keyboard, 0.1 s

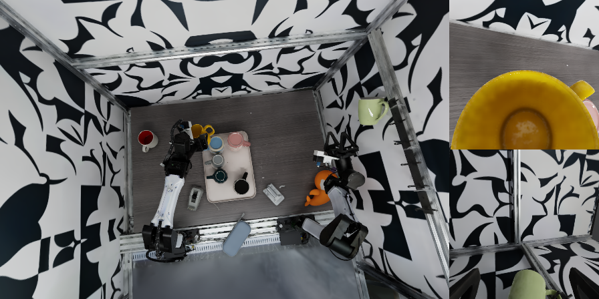R 466 767 213, -29 -28 91, -2 -95 -30, 93. L -119 899 240, 28 67 69, 92 -39 0, 82. Camera 1088, 1 98 19, 100 -1 0

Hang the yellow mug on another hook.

R> a16 r1 s6 k2 q3 j5 L> d18 r19 s8 k1 e1 l4 x19
